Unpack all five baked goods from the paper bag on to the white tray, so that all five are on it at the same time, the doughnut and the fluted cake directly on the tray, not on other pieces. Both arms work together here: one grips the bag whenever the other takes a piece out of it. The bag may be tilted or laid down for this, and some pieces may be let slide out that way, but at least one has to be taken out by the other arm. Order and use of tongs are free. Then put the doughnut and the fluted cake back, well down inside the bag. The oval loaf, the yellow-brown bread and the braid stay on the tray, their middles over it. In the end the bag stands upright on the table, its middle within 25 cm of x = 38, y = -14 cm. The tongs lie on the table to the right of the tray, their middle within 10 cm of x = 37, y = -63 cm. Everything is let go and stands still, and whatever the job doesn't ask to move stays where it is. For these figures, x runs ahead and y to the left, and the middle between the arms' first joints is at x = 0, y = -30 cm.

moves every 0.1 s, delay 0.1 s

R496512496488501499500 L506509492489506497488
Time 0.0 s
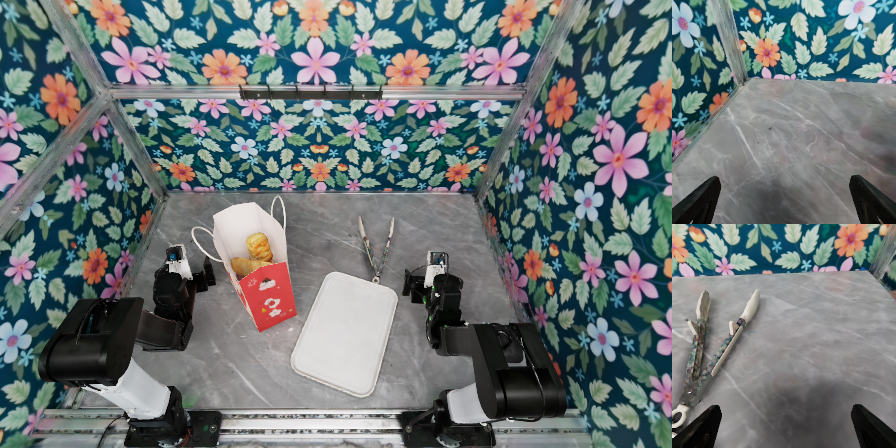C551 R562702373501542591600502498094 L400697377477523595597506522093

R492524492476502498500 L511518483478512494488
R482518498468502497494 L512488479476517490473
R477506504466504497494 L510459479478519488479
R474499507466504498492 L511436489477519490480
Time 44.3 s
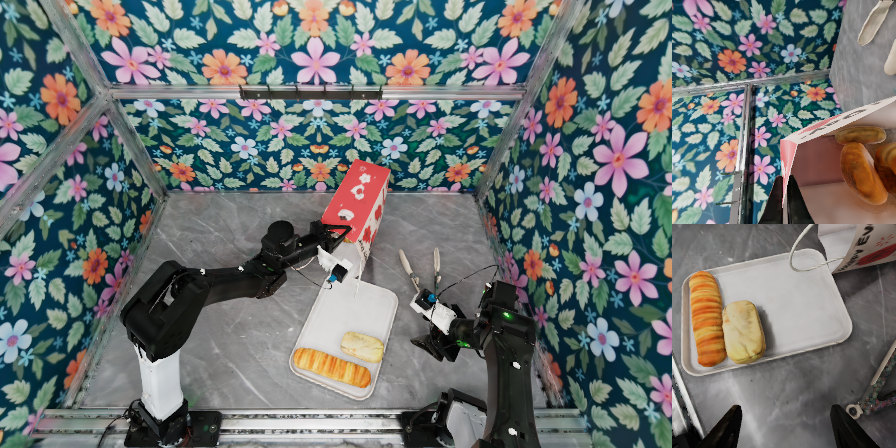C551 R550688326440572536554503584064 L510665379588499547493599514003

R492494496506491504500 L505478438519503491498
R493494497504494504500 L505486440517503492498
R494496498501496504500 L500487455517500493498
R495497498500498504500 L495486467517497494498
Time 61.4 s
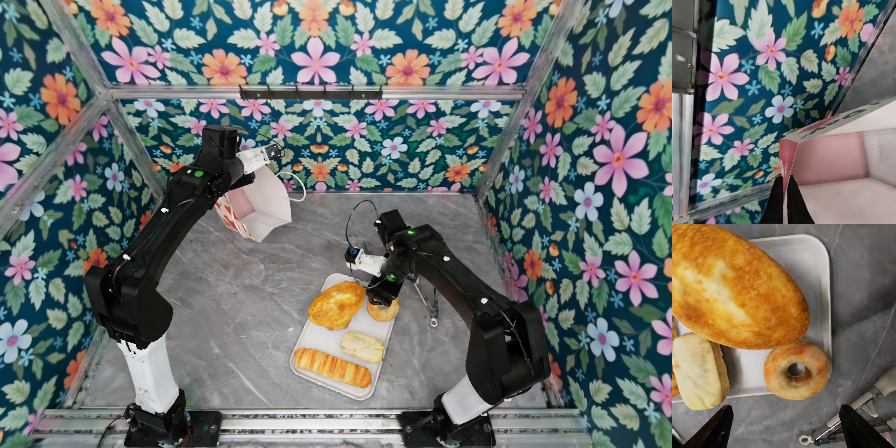C551 R525690354480598507531499595080 L440643420502549587532582454003

R481505501490435495510
R482505501490435495507
R484506500492445496507
R488507498494455497500
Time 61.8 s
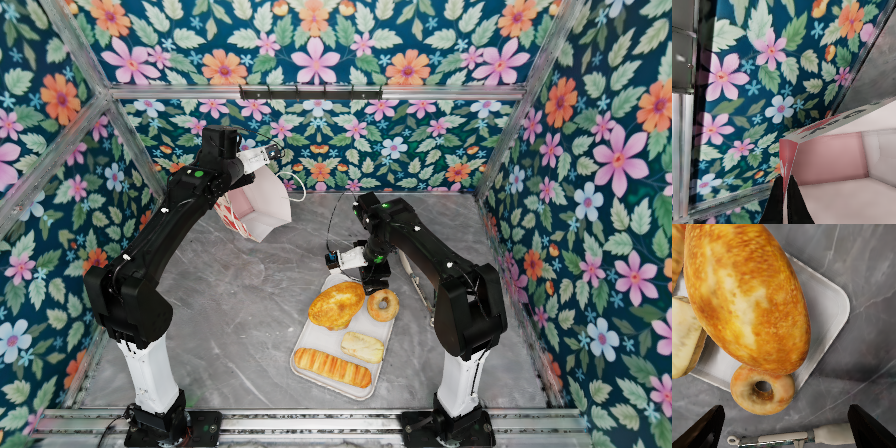C551 R516691362484599496472500596090 L440643420502549587532582454003

R498506491493471497500
R504505488493483497500
R508506485493491496500
R508506485493494496500
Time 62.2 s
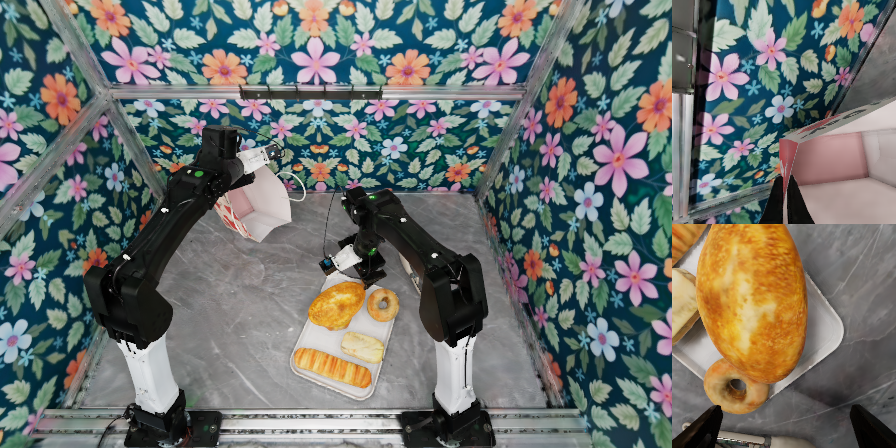C551 R514691363485599493451499587092 L440643420502549587532582454003

R507506486493496496500
R507507486493497496500
R506506488493498497500
R504506491495499498500
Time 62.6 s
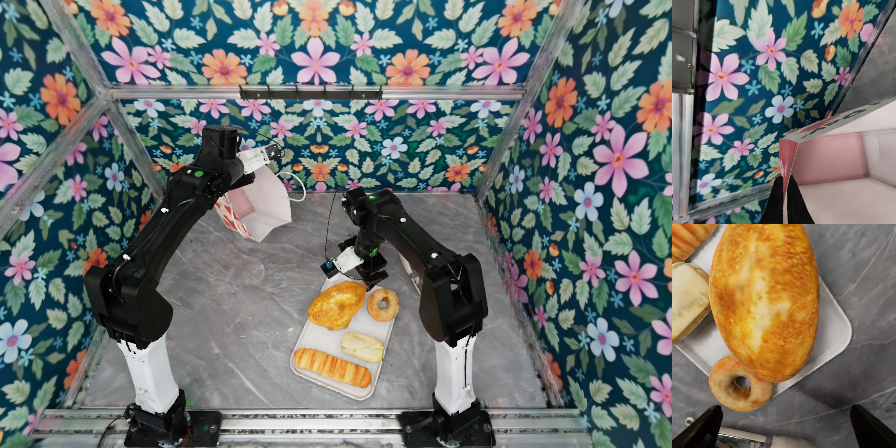C551 R515691361487599490449502586092 L440643420502549587532582454003

R503505494496500498500
R501503497
R501502498
hold
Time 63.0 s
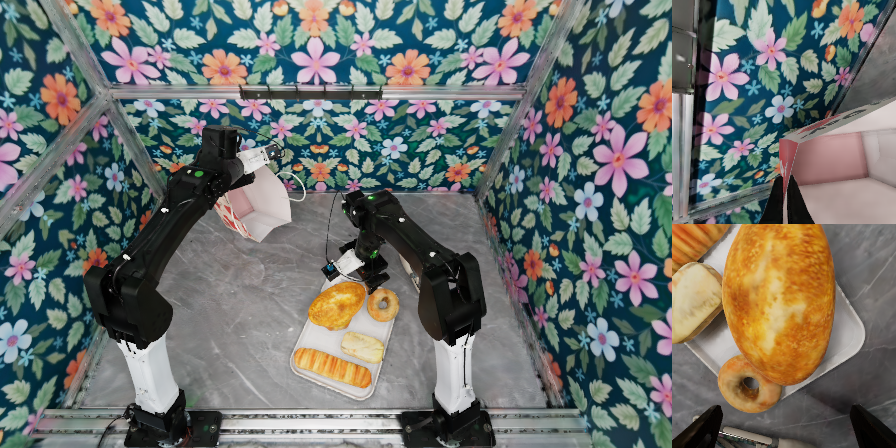C551 R516692360489598486448506585092 L440643420502549587532582454003

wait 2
R497508502500500502500
R494517503500499504500
R493528502499498505500
R492535502499498506500
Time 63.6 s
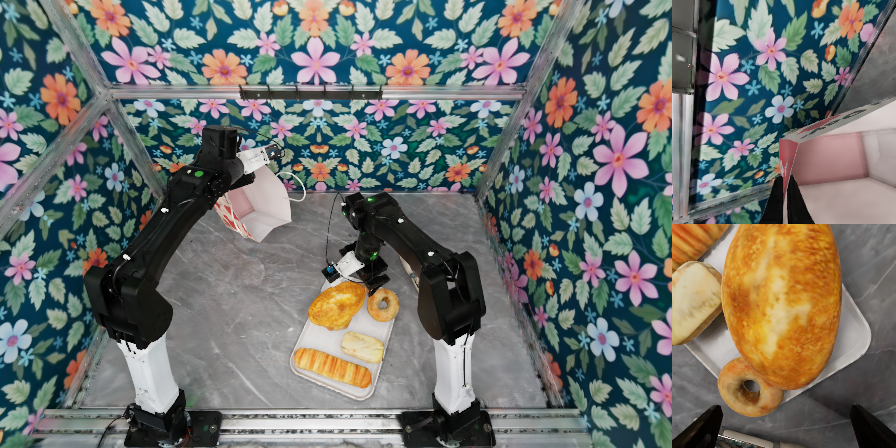C551 R516696359489598485448508585092 L440643420502549587532582454003

R491534502499498505500
R491530501501499505500
R492521501501499504500
R493515498500499504500
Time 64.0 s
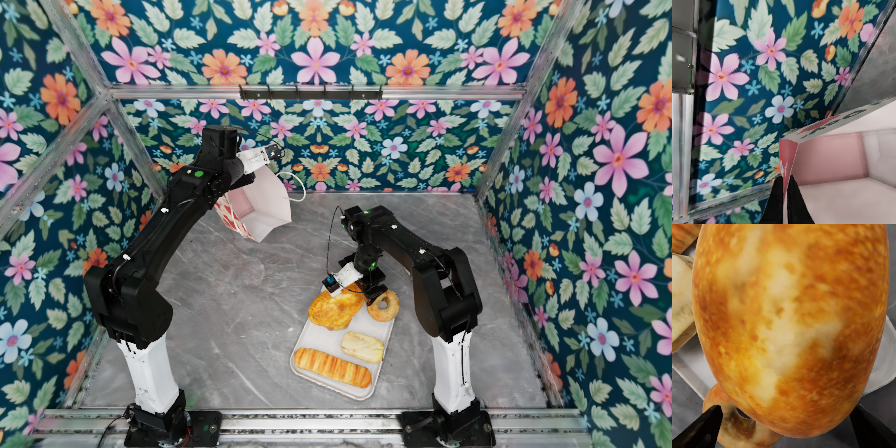C551 R516706357489598481447510584092 L440643420502549587532582454003

R492507501501500504500
R493505501500500503500
R494503501500500503469
R495502501500500503469
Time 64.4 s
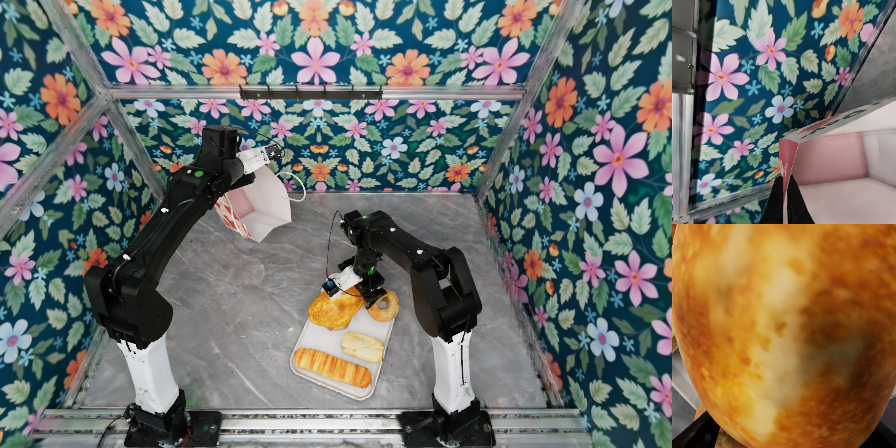C551 R516708357489598482447510584078 L440643420502549587532582454003

R495501500500500503483
R495501500500500503500
R496501500
R497501500
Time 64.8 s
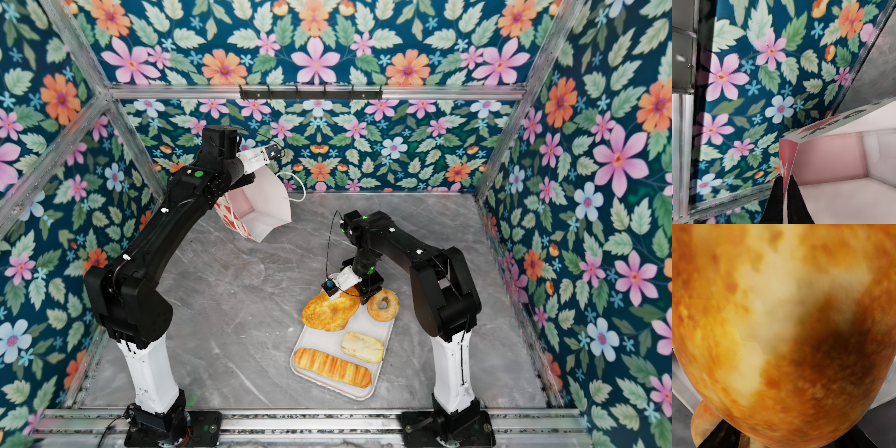C551 R515708357487597482446509584062 L440643420502549587532582454003

hold
hold
hold
hold
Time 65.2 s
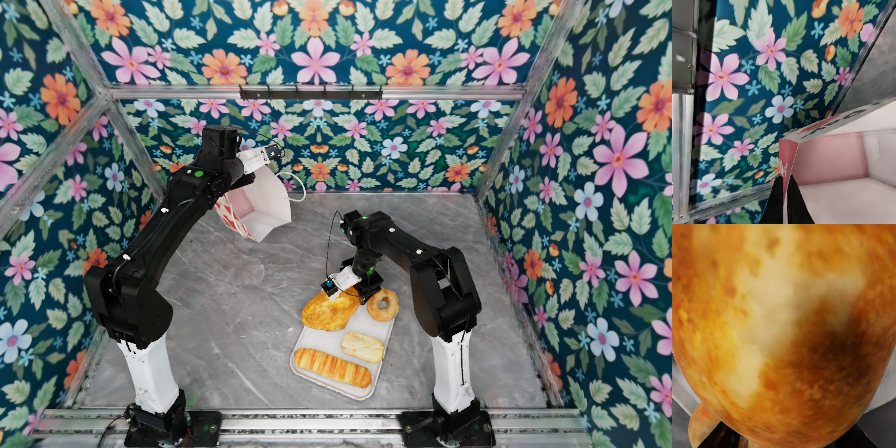C551 R514708357486597482446508584062 L440643420502549587532582454003

hold
R500500500500500500531
R500500500500500500531
R501500499500500500518
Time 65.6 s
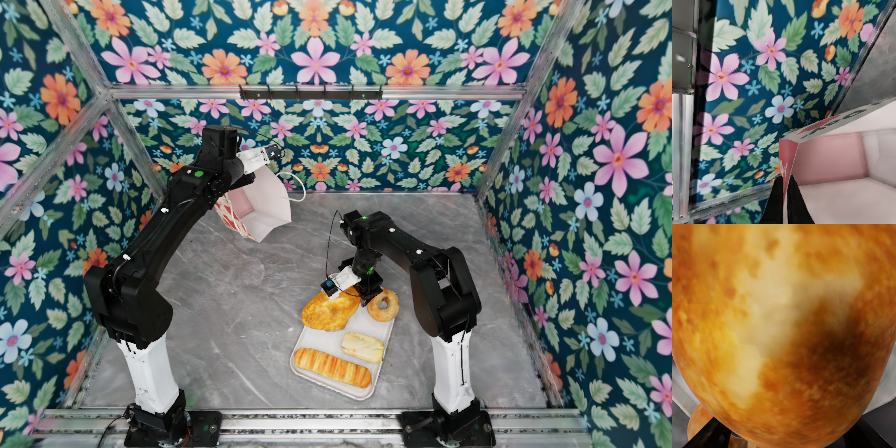C551 R514708358485597482446508584092 L440643420502549587532582454003

hold
hold
hold
R496498498498501503500
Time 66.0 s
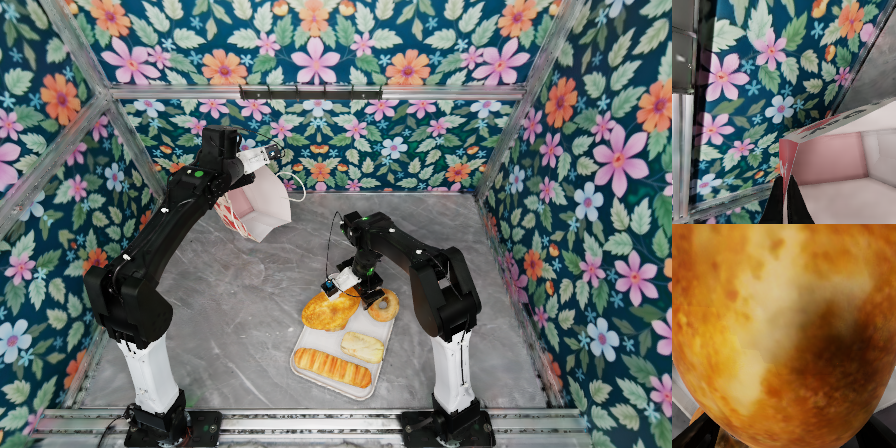C551 R514709357486597481446508584092 L440643420502549587532582454003

R493497495494501506500
R488497492491502509500
R486497490488503512500
R485496491487504512500
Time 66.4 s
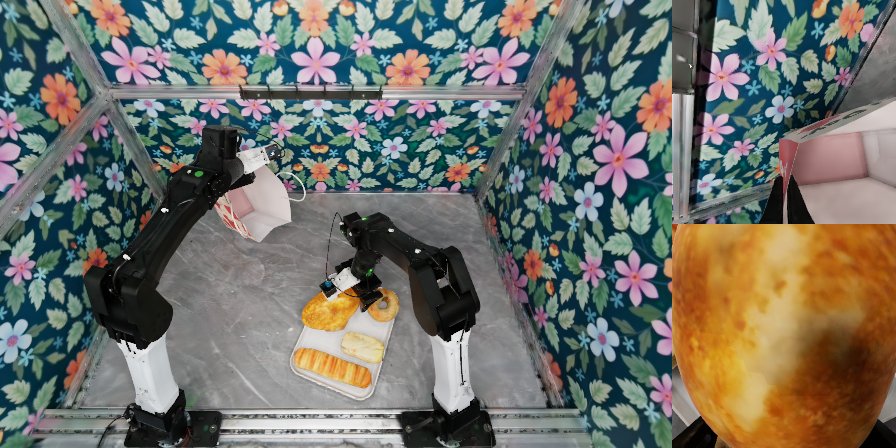C551 R511709354479595475446511584092 L440643420502548587532582454003

R486494494488504513500
R490494498491504510500
R494494500493503507500
R496494501496502505500
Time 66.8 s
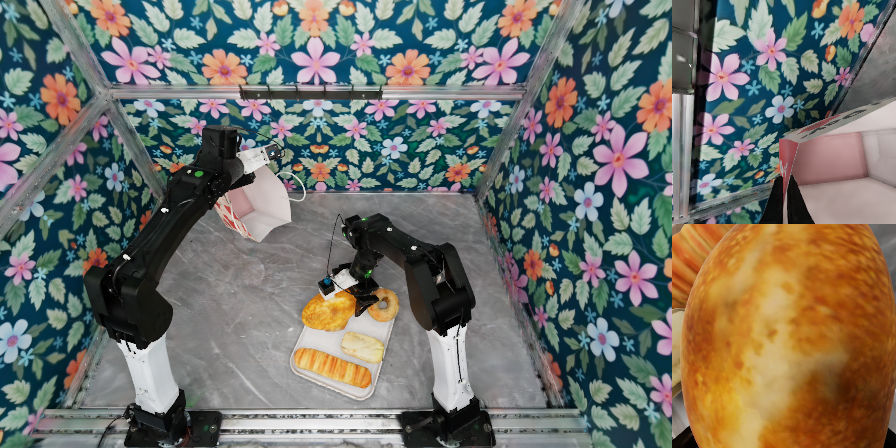C551 R508710353470589466447514584092 L440643420502548587532583454003

R498493502497501503500
R499494502498501502491
R500494503499501501491
R500495503499502501494
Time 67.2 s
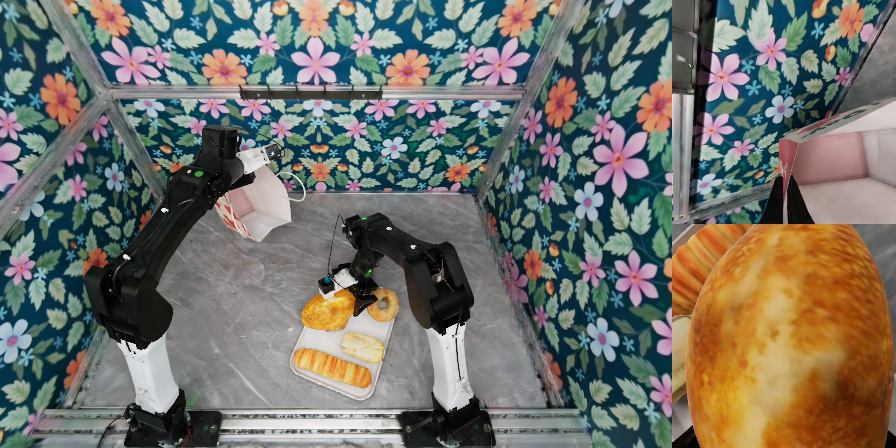C551 R508710352469588465447515584085 L440643420502548587532583454003

R500495503
R500496501
R500498500
hold
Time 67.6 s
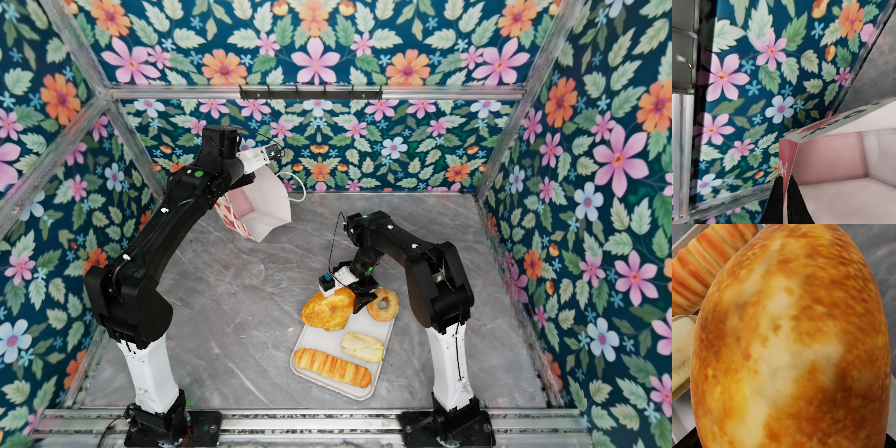C551 R508709353467588465448514584084 L440643420502548587532583454003

hold
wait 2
R500500500500500500493
R500500500500500500493
R500500500500500500495
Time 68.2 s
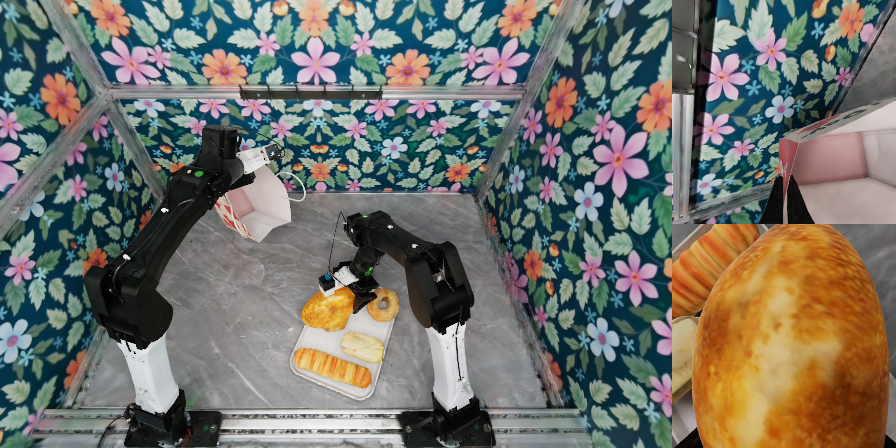C551 R508708353467588464448515584080 L440643420502548587532583454003

hold
hold
hold
R500500500500500500507
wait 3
R500494501
R500488501
R500483510505507502505
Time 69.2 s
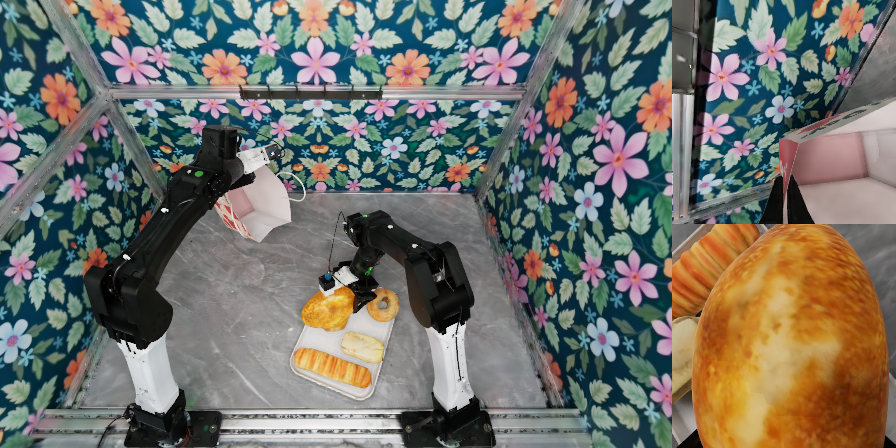C551 R508707354467588465448514584080 L440643420502548587532583454003

R502482518508514503500
R505485526512523504500
R507485531516529505500
R507486532517533505500
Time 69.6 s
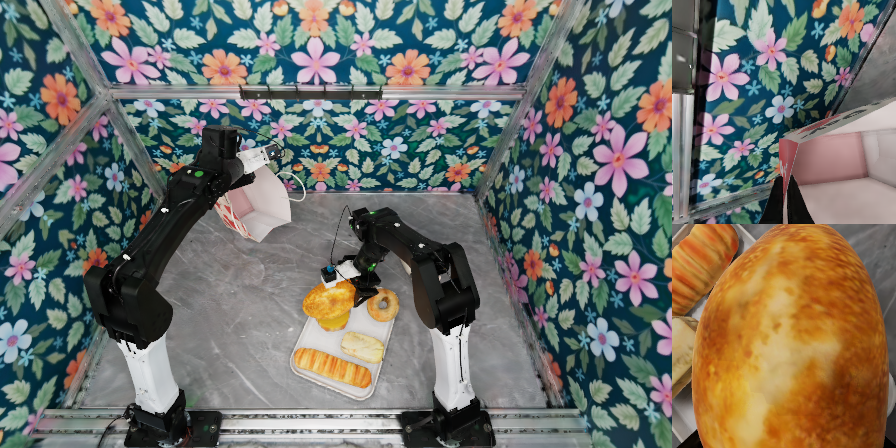C551 R510706358462589475464510593080 L440643420502548587532583454003

R506488535517535505500
R507489536516535505500
R509490535516536504500
R509491528512531502500
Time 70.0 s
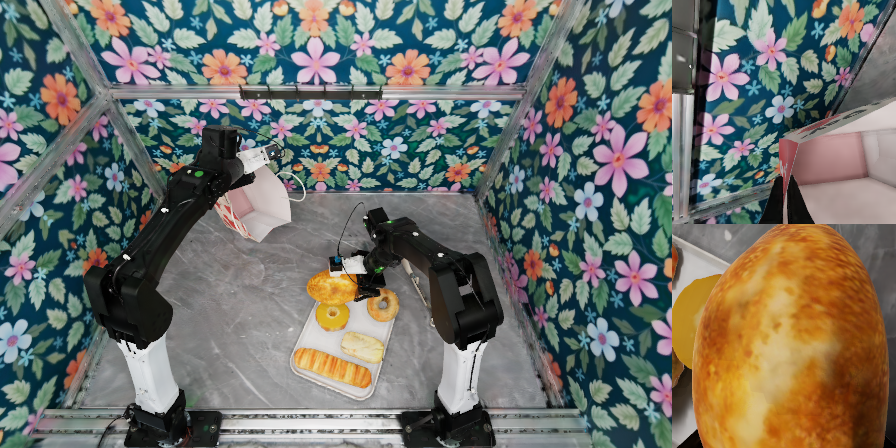C551 R514706364455589496496502600080 L440643420502548587532583454003

R507490520510526501500
R503489517509517501500
R502489514509510501500
R501488514509506501500
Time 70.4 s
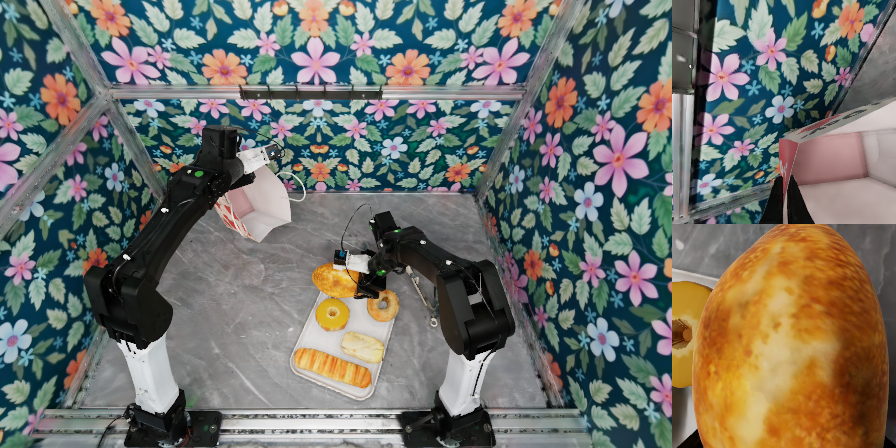C551 R515706365455589505515502599080 L440643420502548587532583454003

R501489512509504501500
R501489511509503500500
R501489511509502500500
R500489510508501500500
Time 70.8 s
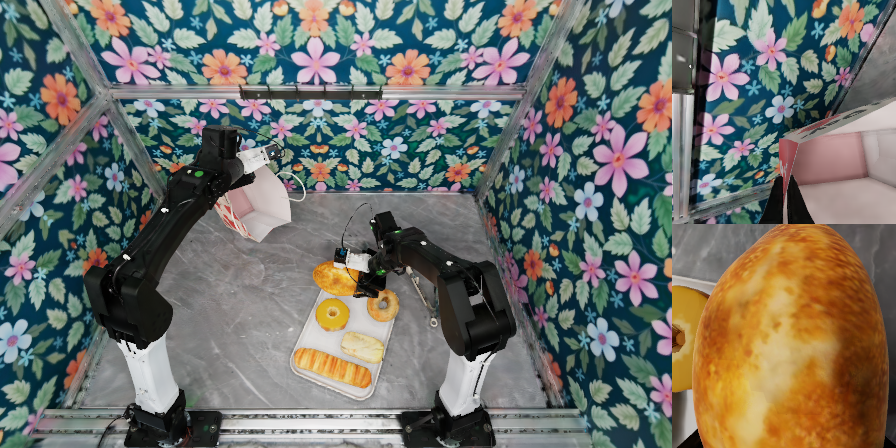C551 R516705366456589508518500598080 L440643420502548587532583454003

R499492508506501501500
R499497504503500500500
hold
hold
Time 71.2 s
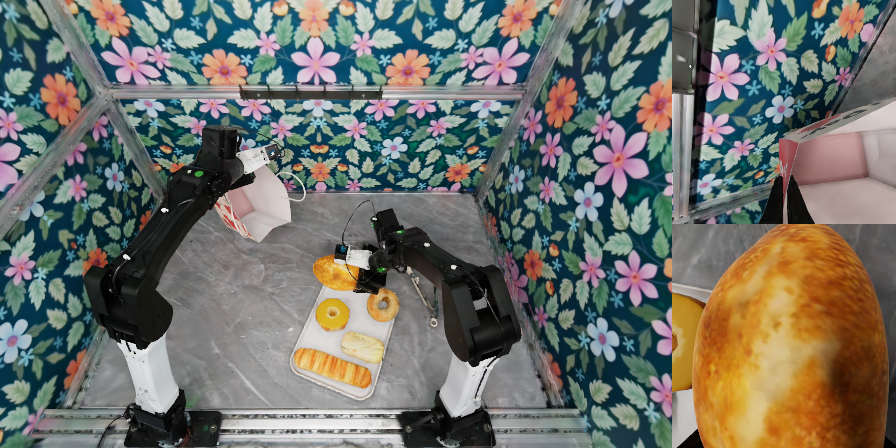C551 R516703368455588514519494598080 L440643420502548587532583454003

hold
hold
R497506503502499503500
R495512506503499506500
R495523504503499507500
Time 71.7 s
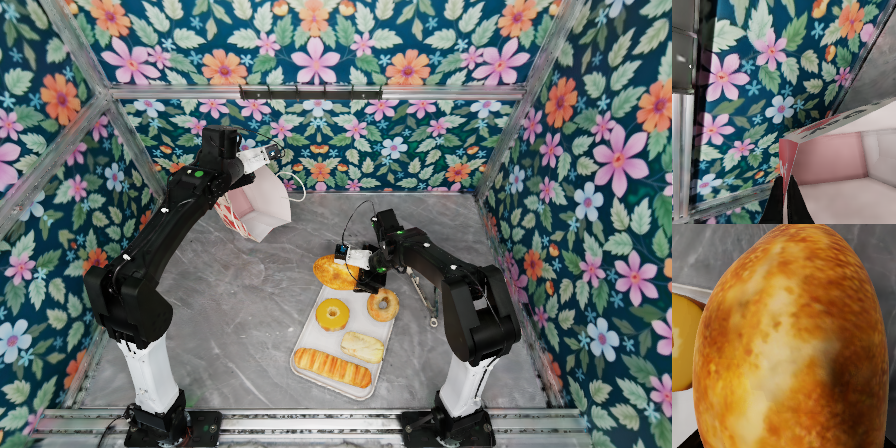C551 R516704369455588515519493598080 L440643420502548587532583454003

R496531502501499508500
R497532501500499507500
R497531500498499505500
R497524499497499503500
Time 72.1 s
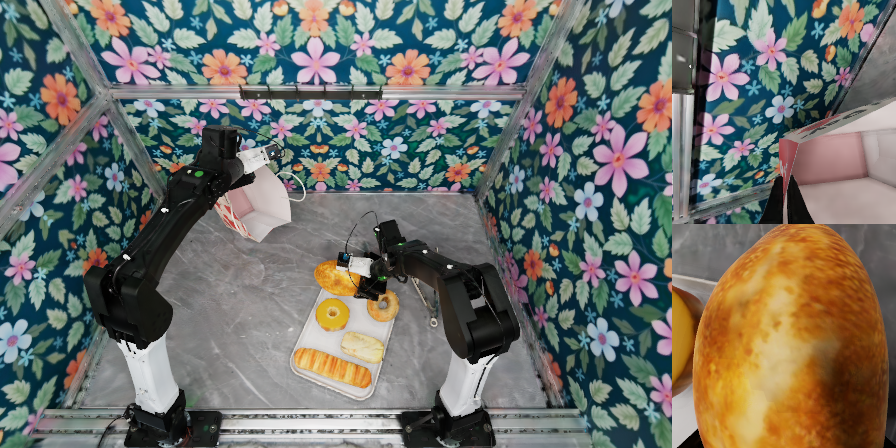C551 R516713368452586516520493598080 L440643420502548587532583454003

R496518499497499503500
R496512498497499503500
R497511497497498503500
R497510496497499502514
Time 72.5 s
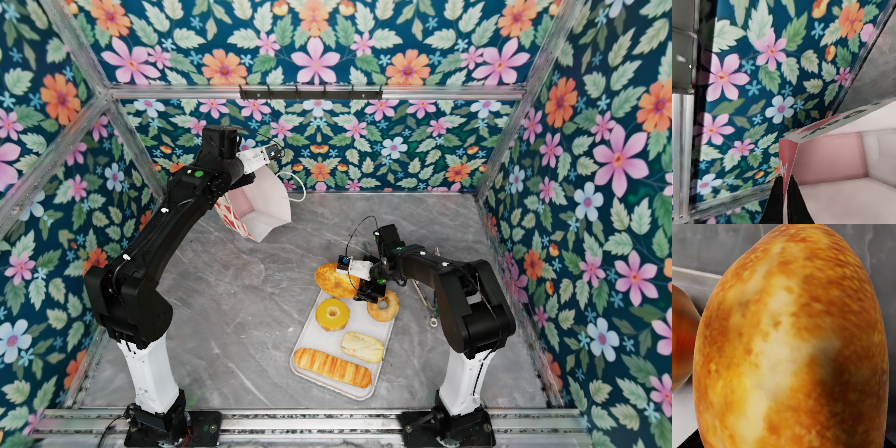C551 R516715369452586517520492598080 L440643420502548587532583454003

R497510496496499502514
R498510495496499502509
R498510495496499502500
R499509496496499501500
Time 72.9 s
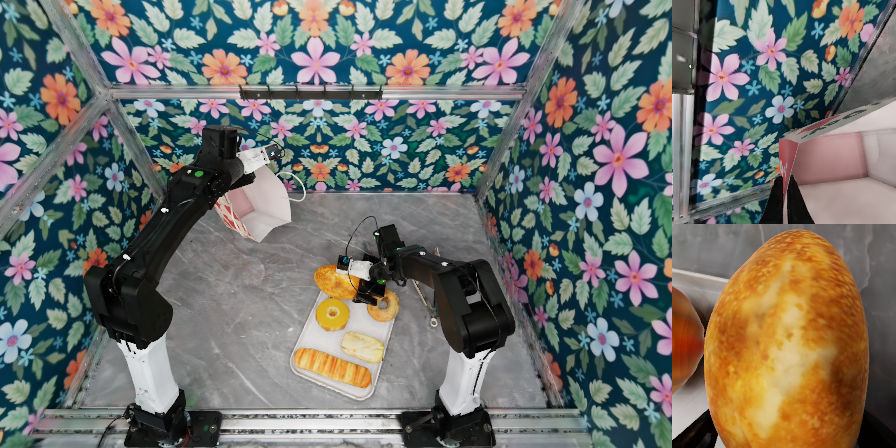C551 R515716369450585516519493598092 L440643420502548587532583454003

R500506496497499501500
R500503497
hold
R504495494498500499500
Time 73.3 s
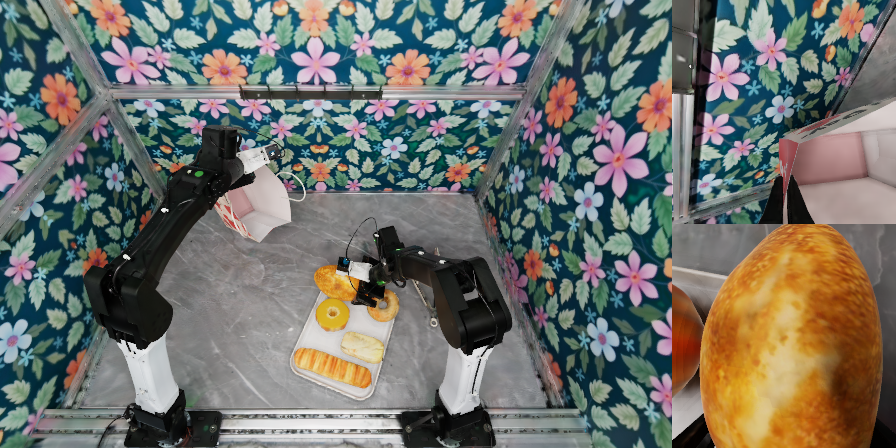C551 R515717368449585514519495598092 L440643420502548587532583454003

R507490490496500499500
R512478487495500498500
R515465487496499498500
R517445493500500497500
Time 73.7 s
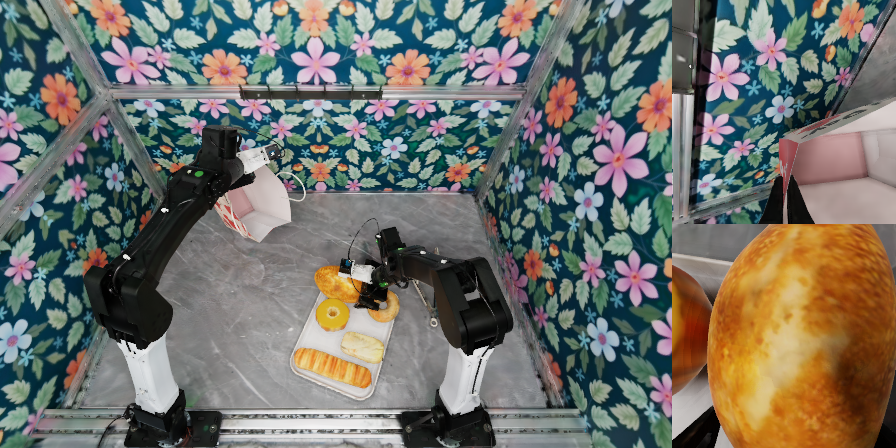C551 R519717364451587508520503598092 L440643420502548587532583454003

R519430499504501497500
R523442489503513490487
R528461474499525483488
R530483457492535479480
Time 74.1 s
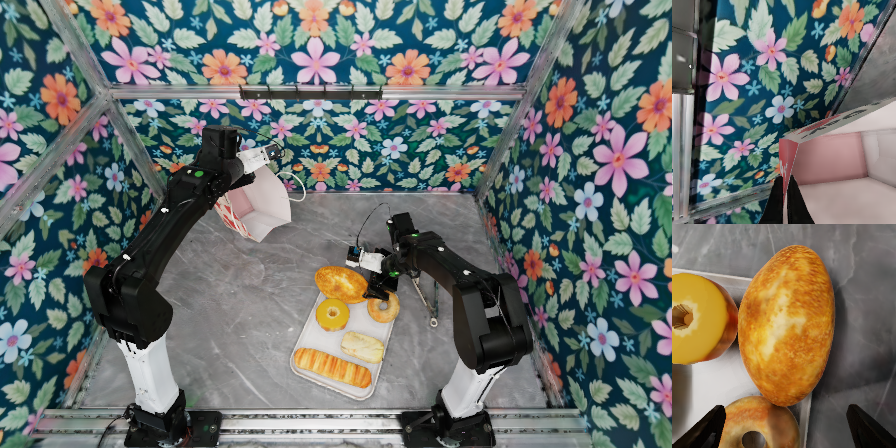C551 R524699363456589515529498596081 L440643420502548587532583454003

R529498449488541478487
R522501458488537483487
R517499471492532488493
R513496486497523493500
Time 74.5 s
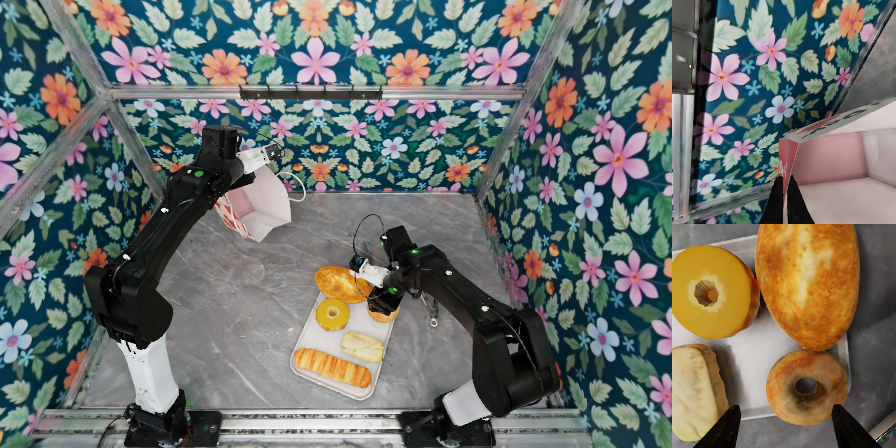C551 R528699349475596513556503582062 L440643420502548587532583454003

R510496494500515495500
R508495498501509496500
R506494500502505496500
R505494500503503496500
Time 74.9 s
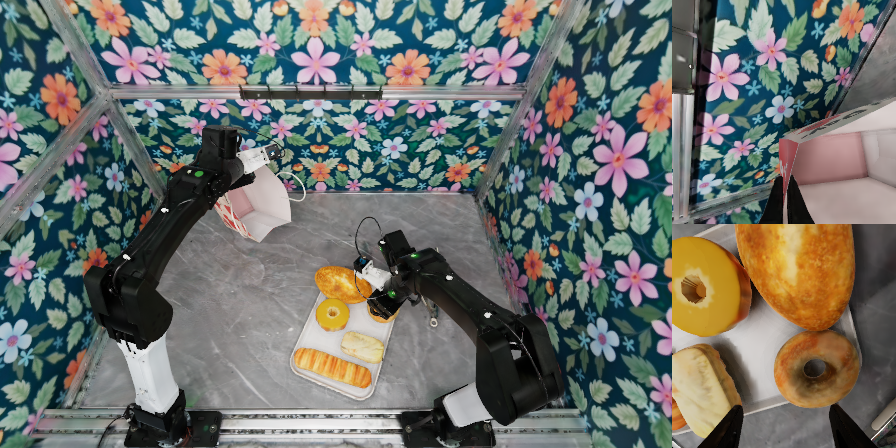C551 R529699347478597513566504575062 L440643420502548587532583454003

R504494501503502497500
R503494501503501498500
R503495502
R502498501
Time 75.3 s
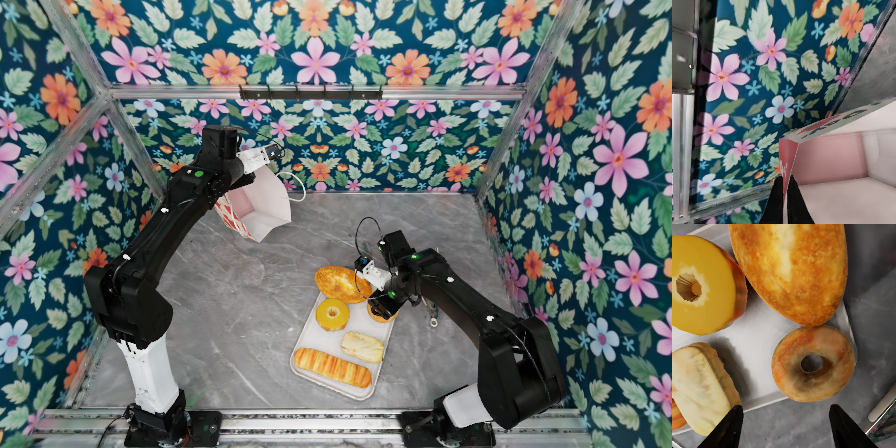C551 R530698347481597515567501574062 L440643420502548587532583454003

hold
hold
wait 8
R496506506503500501500
R493512511505500502500
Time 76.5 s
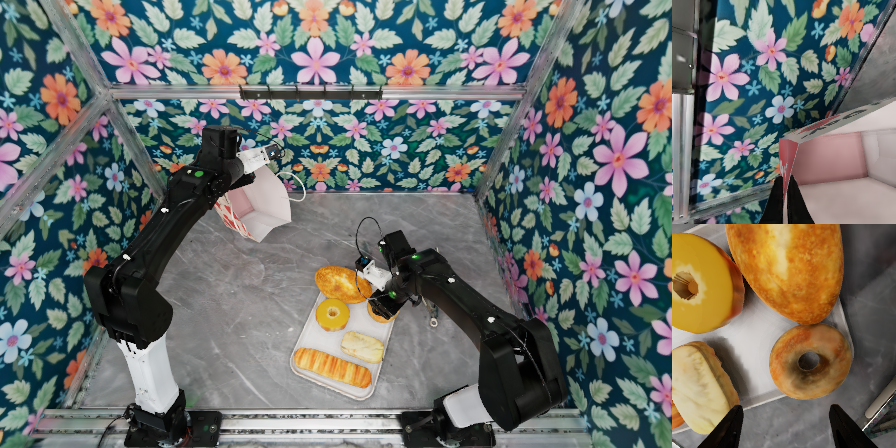C551 R531698347482597516567500574062 L440643420502548587532583454003

R492526512504500502500
R492538510
R494542507
R496541504499500499500
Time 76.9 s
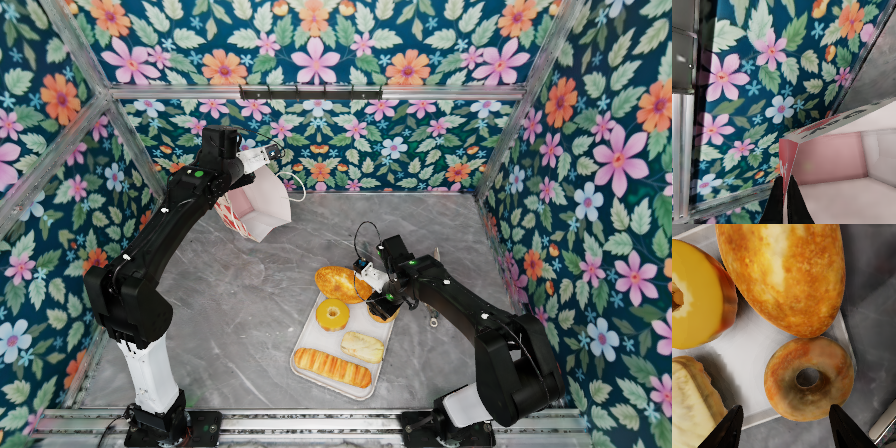C551 R529706349480596518566499575062 L440643420502548587532583454003

R497533503
R498529503500501500500
R500526500499501499500
R501523497497501498500
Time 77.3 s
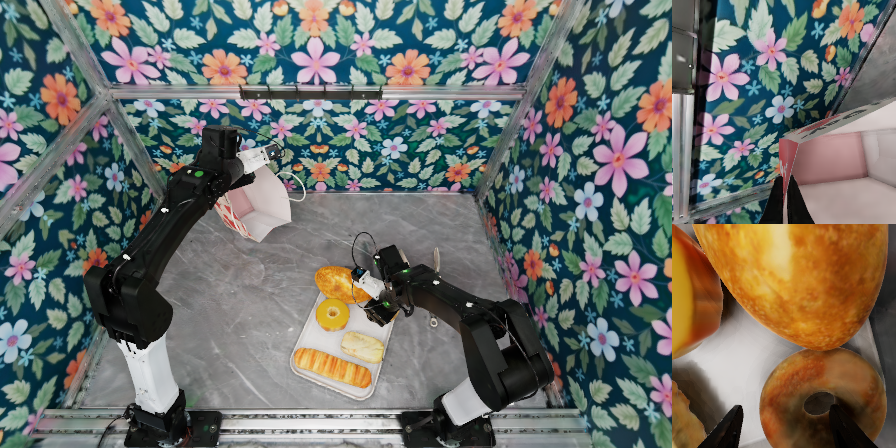C551 R529714349480596518566500575062 L440643420502548587532583454003

R501517498497501498500
R502514497497501498500
R503512496497501498500
R503512496497501498500
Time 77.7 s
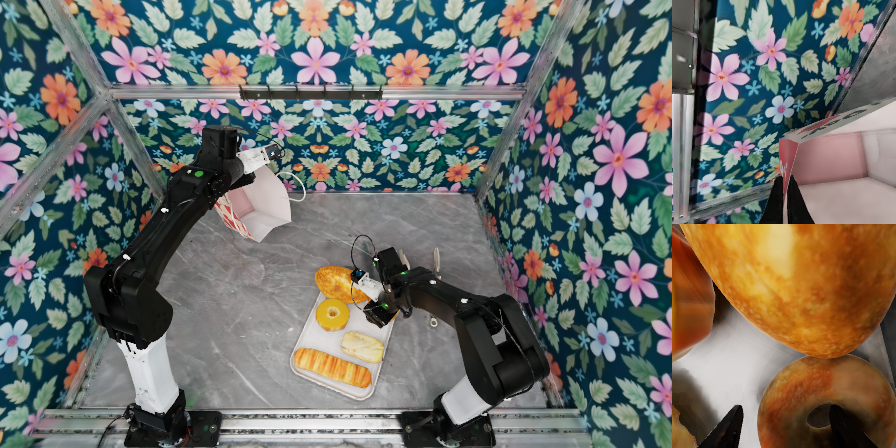C551 R528716350480596518566500575062 L440643420502548587532583454003

R503512496497501498500
R503512496497501498500
R503510496497501498500
R503508495498501498500
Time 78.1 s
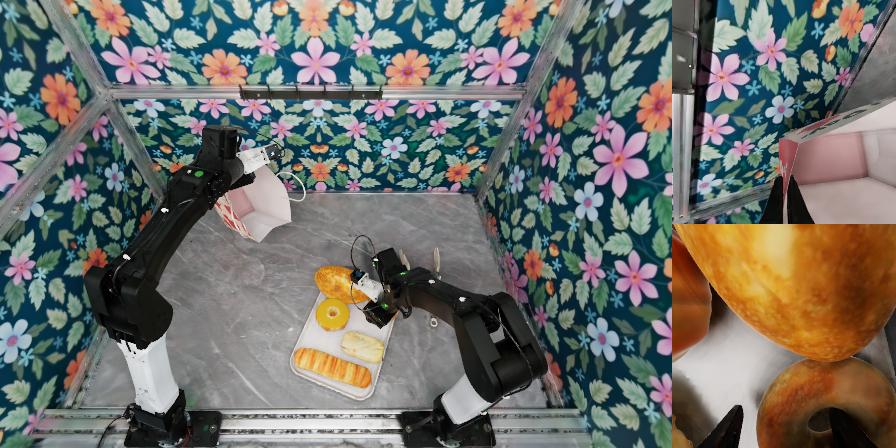C551 R528717350480596518566500575062 L440643420502548587532583454003

R503505495
R502504496
R502502496
R502502497
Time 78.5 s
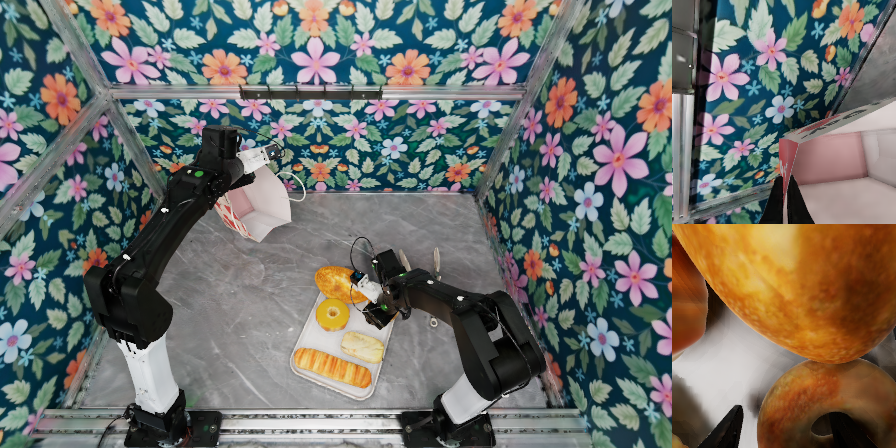C551 R528718349481597518566500575062 L440643420502548587532583454003

R502502497
R502502497
R502501497
R502501498
R501501498
R501501498
R501501498
R501501498
R501501498
R501501498
R501501498
R501501498
R501501498
R501501498499500500460
R500501498499500500460
R499500497499500501475
R499500500500500501488
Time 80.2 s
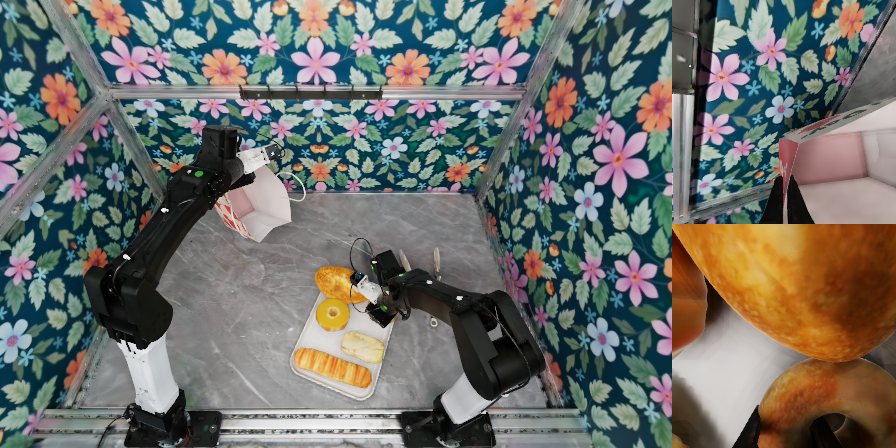C551 R528718349482597517566500575031 L440643420502548587532583454003

R500500500500500501488
R500500500500500501488
R503489493497500499490
R506479486494500498490
R506457486494500499490
